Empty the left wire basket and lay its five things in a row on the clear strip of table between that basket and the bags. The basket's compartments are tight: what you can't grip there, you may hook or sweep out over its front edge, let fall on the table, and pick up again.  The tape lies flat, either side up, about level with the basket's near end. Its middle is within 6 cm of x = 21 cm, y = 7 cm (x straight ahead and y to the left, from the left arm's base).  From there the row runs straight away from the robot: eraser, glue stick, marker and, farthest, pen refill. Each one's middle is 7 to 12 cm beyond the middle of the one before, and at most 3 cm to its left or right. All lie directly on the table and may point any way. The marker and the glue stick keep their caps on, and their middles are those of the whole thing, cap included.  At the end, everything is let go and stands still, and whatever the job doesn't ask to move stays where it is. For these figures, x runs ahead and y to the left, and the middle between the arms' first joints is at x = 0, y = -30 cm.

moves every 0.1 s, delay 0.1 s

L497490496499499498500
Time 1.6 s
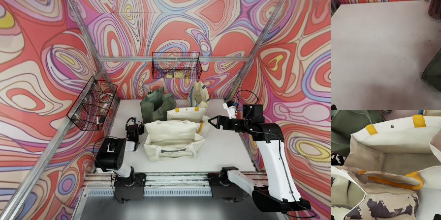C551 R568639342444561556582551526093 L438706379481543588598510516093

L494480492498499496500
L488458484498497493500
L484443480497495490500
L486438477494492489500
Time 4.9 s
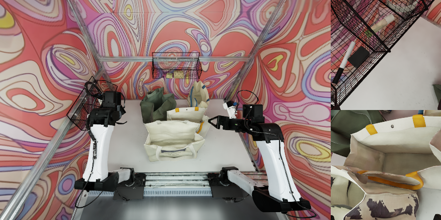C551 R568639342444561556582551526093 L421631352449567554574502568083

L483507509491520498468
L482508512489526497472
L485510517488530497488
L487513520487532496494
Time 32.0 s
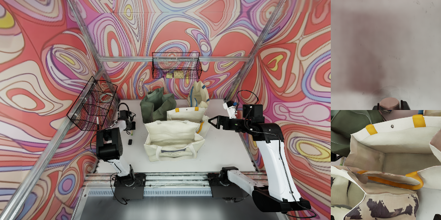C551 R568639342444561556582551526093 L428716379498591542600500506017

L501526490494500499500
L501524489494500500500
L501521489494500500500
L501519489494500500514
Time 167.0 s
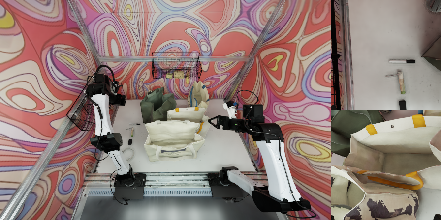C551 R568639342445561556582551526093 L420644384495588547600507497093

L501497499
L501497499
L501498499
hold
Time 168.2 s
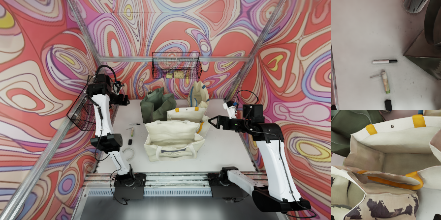C551 R568639342445561556582551526093 L427643383508588547599496490093

L496501500499499503500
L495501500500499503500
L495501500500499503500
L495501500500499503500
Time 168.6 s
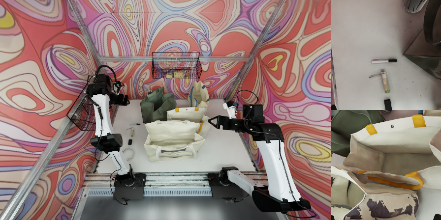C551 R568639342445561556582551526093 L427643382508588547599496490093

L496500501
L497500501
L498500501
hold
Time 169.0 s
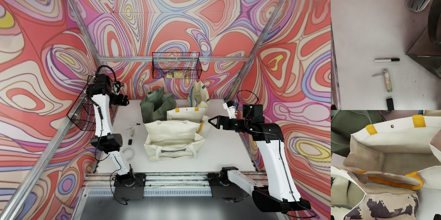C551 R568639342445561556582551526093 L426644382505588547600498492093

hold
hold
hold
hold
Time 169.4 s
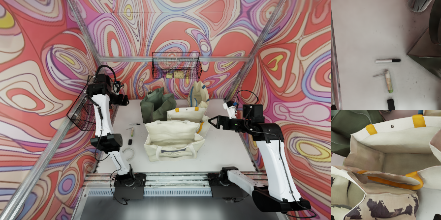C551 R568639342445561556582551526093 L426644383505588547600499492093

L501509498498496500495
L501518497497492500495
L500530495495485500490
L500535497496480500490
L498528501498481501490
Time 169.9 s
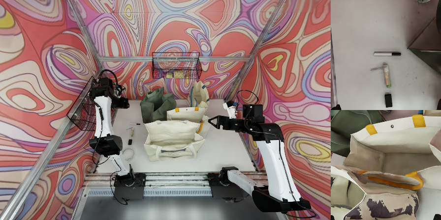C551 R568639342445561556582551526093 L427651379502591541600499498083

L496529503499479501490
L494531503499477502490
L495528501498480501490
L494530501498477501490
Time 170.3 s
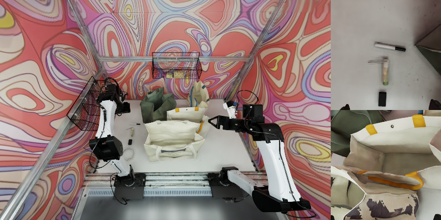C551 R568639342445561556582551526093 L427663377495593535599500516068

L493532502498474501490
L494525500499479501490
L493524502499478500490
L490524503500475500490
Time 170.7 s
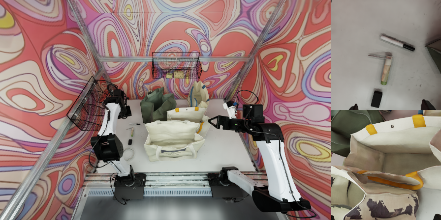C551 R568639342445561556582551526093 L427673376488595529594501534053

L489531502499471499490
L489536501498469499490
L488538503498469499490
L488541504497468499490
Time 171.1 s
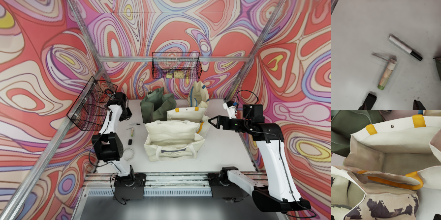C551 R568639342445561556582551526093 L424680376482595526583500556038

L488544503496468499490
L488544501496468499491
L488542500496468499491
L488541499496468499495
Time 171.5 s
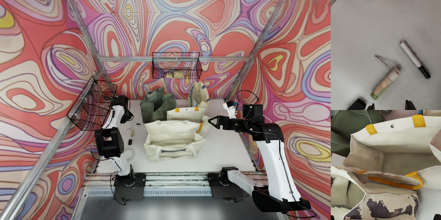C551 R568639342445561556582551526093 L422691377478596519564499577024

L488540499496467498500
L489540497496467498500
L490539496495467498500
L489536495495469499500
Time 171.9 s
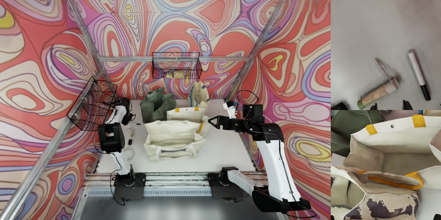C551 R568639342445561556582551526093 L421700379477597512540498592021

L490528494496475500500
L491523495496478500500
L491520496497480501500
L491521495495482501500
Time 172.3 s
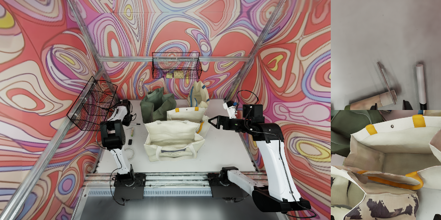C551 R568639342445561556582551526093 L420707379477597507518497598021

L491521495495484501500
L492517496495487501500
L492515496496487501500
L492515496496487501500
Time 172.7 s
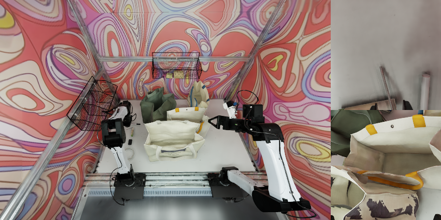C551 R568639342445561556582551526093 L419711379478597504506498600021

L492516496495487500500
L493514495495490501500
L494512495495493501500
L496510493495495501500
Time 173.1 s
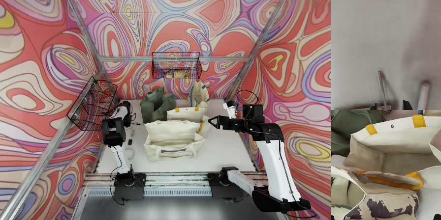C551 R568639342445561556582551526093 L418713380478598502497497600021

L496509493494497501500
L496509493494497501500
L496509493494497501500
L496508492494498501500
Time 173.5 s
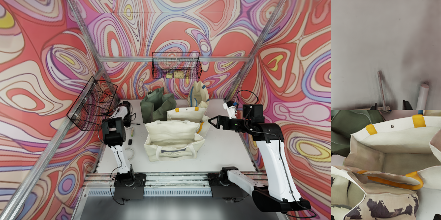C551 R568639342445561556582551526093 L418713380478598502495497600021

L497505493495498501500
L497501495497499500500
L499499498
hold
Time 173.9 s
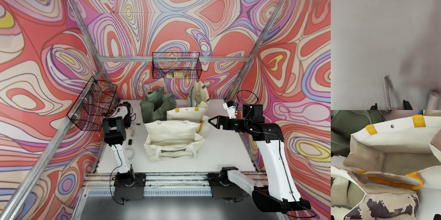C551 R568639342445561556582551526093 L417715378477597497493501600021

hold
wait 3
L502509501
L505517502
L506523502501500499500
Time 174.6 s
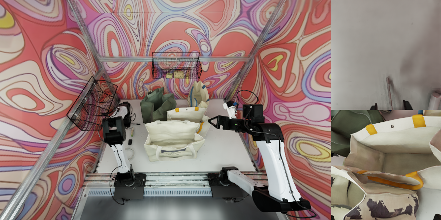C551 R568639342445561556582551526093 L417715378478597497493502600021

L508527500
L507523500
L507518502
L506511503
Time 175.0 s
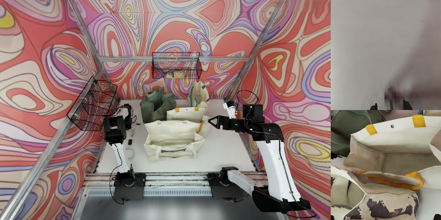C551 R568639342445561556582551526093 L417722378478597496492503600021

L506508501
L505506500501501498494
L505506498500501498494
L505506498500501498490
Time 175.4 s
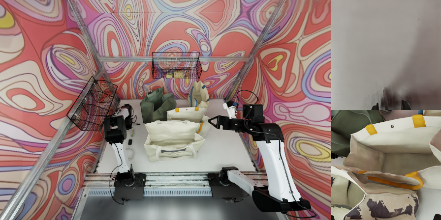C551 R568639342445561556582551526093 L417722379477597497492501600017

L506506498500501498491
L505505498500501498494
L504502500500501498495
L503501501
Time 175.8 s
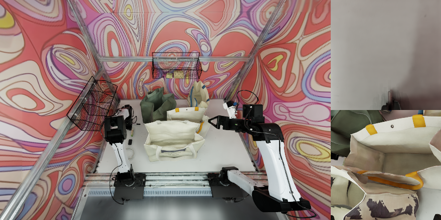C551 R568639342445561556582551526093 L418724378478598497492502600002

L503501501
L503501501
L503501501
L503497501500500499504
L503492501
L503485501
L503477502
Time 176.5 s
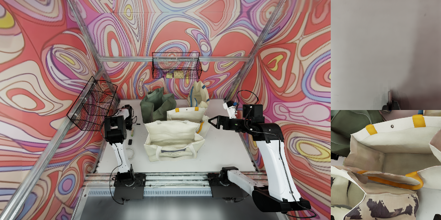C551 R568639342445561556582551526093 L418724378479598497492502600001

L501469502
L499464502
L497470500
L497476498
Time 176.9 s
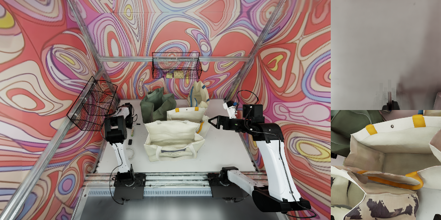C551 R568639342445561556582551526093 L420720379481598496494503600001

L496479497502499503500
L495480499502499503500
L495480500503499503500
L495481500503499503500
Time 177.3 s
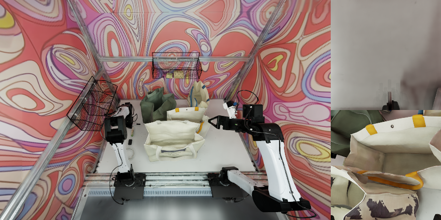C551 R568639342445561556582551526093 L421719379481598495494504600001

L495483501503499503500
L495488501502499503500
L495495501
L496499500
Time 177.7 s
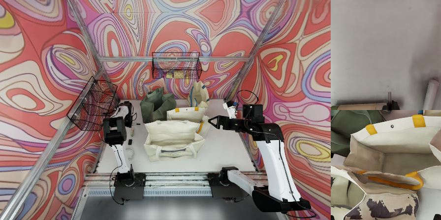C551 R568639342445561556582551526093 L420714379480598498493501600001

L497501500
hold
hold
hold
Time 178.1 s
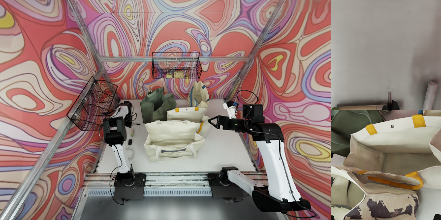C551 R568639342445561556582551526093 L420714379479598497493501600001

hold
L501500503500503500500
L501499506500507501500
L502497511500515502500
L503496515500521503500
L505496518500526504500
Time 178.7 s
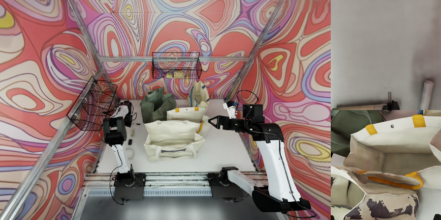C551 R568639342445561556582551526093 L419713380478597499499501600001

L505496520501529504500
L504497520501530504500
L504496521501530504500
L505497525502530505500
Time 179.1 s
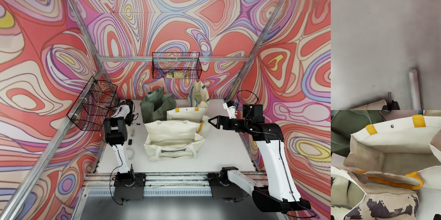C551 R568639342445561556582551526093 L421712384475597505524501597001

L506498529503530505500
L507502534504530505500
L507506538505530505500
L507512540504530504500
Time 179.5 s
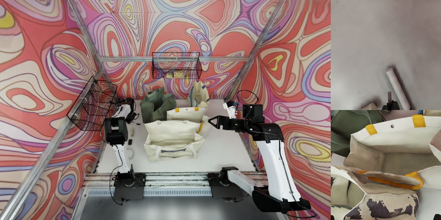C551 R568639342445561556582551526093 L422710391474595514549500587001

L508518541504530504500
L510521542504531504500
L512520543504531503500
L514518545505531503500
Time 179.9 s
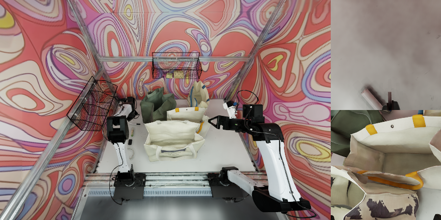C551 R568639342445561556582551526093 L423712400474594523570501572001

L514517544505530502500
L512515534505524501500
L511517528504520500500
L510518525503517500500
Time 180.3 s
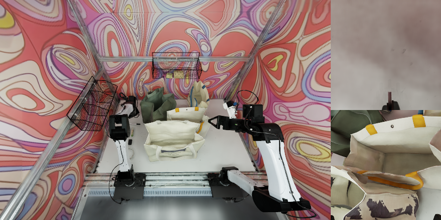C551 R568639342445561556582551526093 L425715409478592532585502553001

L509518523503514500500
L509519519503510499500
L508519514502507498500
L508519513502505498500
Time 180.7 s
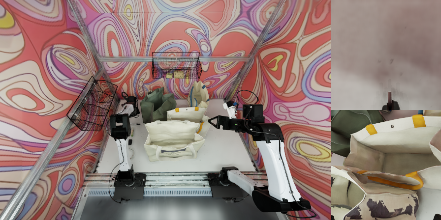C551 R568639342445561556582551526093 L426718413480591535589503545001

L508520512502505498500
L507517512502504498500
L508516511502504498500
L508517511502504498500
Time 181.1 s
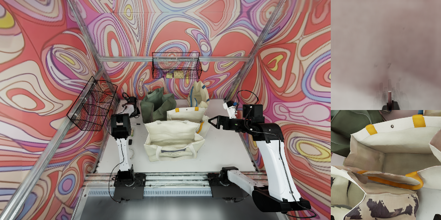C551 R568639342445561556582551526093 L426720414480592535590503544001

L507517511502504498500
L507515510502504498500
L507513509502504498500
L507512509502504498517
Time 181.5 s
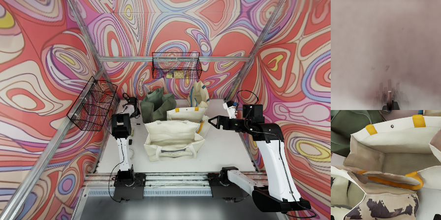C551 R568639342445561556582551526093 L426722415480591535590503544001

L507512508502503498517
L507512508502503498512
L506511506501503498500
L504507504
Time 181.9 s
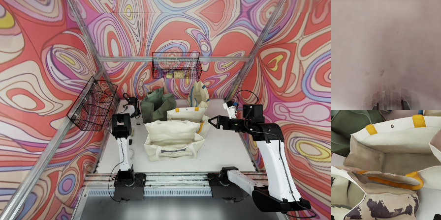C551 R568639342445561556582551526093 L427723416481591537590501543018

L502503502
L501504500
L500504499
L500503498
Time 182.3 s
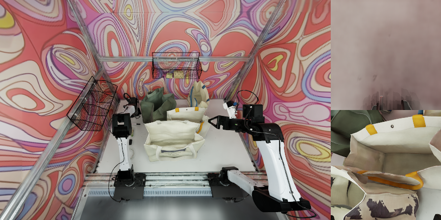C551 R568639342445561556582551526093 L428724417483591538591500541018

L500503498
L500503497
L500503497
L500503497
L500503497
L500503497
L500503497
L500503497
L500503497
L500503497
L500497498500500500500
L500491499501500500500
L500479501504500500500
L500467503507500500500
L500452501509503501506
L500437499511506503506
L499420494513510504511
L498426499514508504508
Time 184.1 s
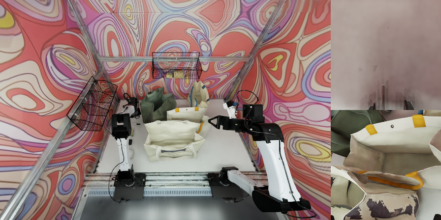C551 R568639342445561556582551526093 L429720415484591539592500538025

L498424494513510505500
L499427482509510503506
L499427468504511502506
L499421459503510501509
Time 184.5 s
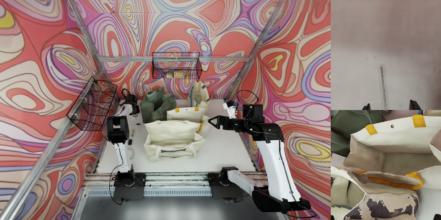C551 R568639342445561556582551526093 L430705411486588545596500529035

L497435470504507501506
L498440465502507500500
L500444459499508500506
L500438451498509499506
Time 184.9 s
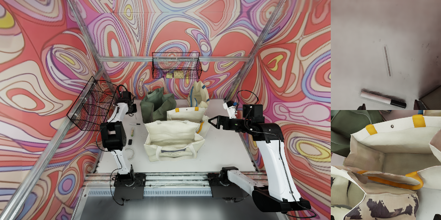C551 R568639342445561556582551526093 L430690401490589544598500521043

L500434457501508500506
L499435465503507500500
L499452478505505501500
L499467487505503501500
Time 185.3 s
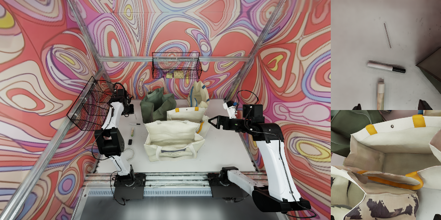C551 R568639342445561556582551526093 L430678389494592539599500514050

L499476493505502501500
L498475497507501501500
L497474499508500501500
L497474501509500501500
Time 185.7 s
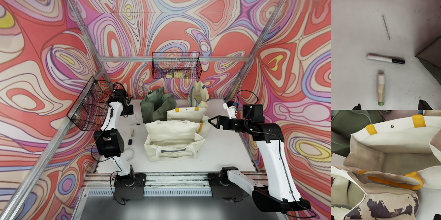C551 R568639342445561556582551526093 L430677386495593536599500512050

L497475501508500501500
L498479502507500501500
L499487503505500500500
L499497503
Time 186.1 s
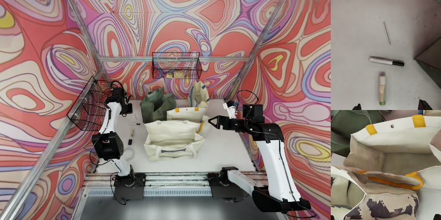C551 R568639342445561556582551526093 L430671386495591542599500512050

L499501502
L500502502
L500503501
L500503501
